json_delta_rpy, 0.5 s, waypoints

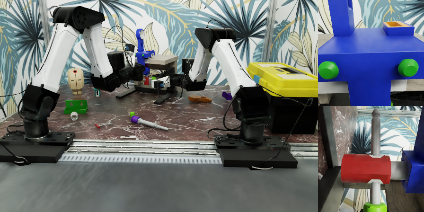R 522 -8 89, 47 88 -3, -2 4 100, 16. L 455 51 148, 91 -41 6, -41 -91 2, 26. Camera -658 -73 354, 95 4 -32, 4 -100 0

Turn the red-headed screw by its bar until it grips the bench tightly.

{"right": {"position": {"x": -59.9, "y": -8.9, "z": 2.1}, "rotation": {"roll": 0.7, "pitch": -3.3, "yaw": -4.6}, "grip": 0.10}, "left": {"position": {"x": 0.2, "y": 0.4, "z": -0.9}, "rotation": {"roll": 1.2, "pitch": -0.2, "yaw": 0.2}, "grip": 0.00}}
